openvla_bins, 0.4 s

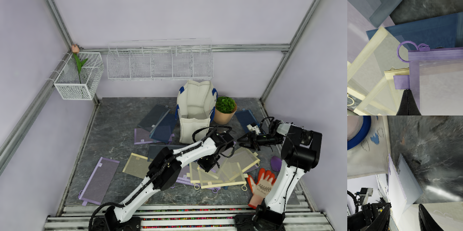R 365 147 962, -82 19 53, 51 64 57, 42. L 163 262 896, -4 65 76, 71 -52 48, 0. Camera 900, 0 -63 -78

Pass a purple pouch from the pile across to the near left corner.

125 125 133 128 126 126 111 128 128 128 128 128 128 0
